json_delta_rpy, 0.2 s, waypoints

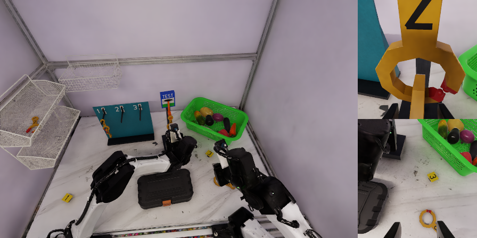R 189 -240 232, 74 16 -65, 30 -95 10, 38. L 429 -64 143, 95 25 -18, 25 -97 -1, 39. Camera -126 -65 822, 69 -5 -72, -8 -100 -1

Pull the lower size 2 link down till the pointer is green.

{"right": {"position": {"x": -0.1, "y": 0.0, "z": -0.2}, "grip": 0.42}, "left": {"position": {"x": -0.2, "y": -0.1, "z": 1.2}, "rotation": {"roll": -0.6, "pitch": -0.4, "yaw": 0.0}, "grip": 0.00}}
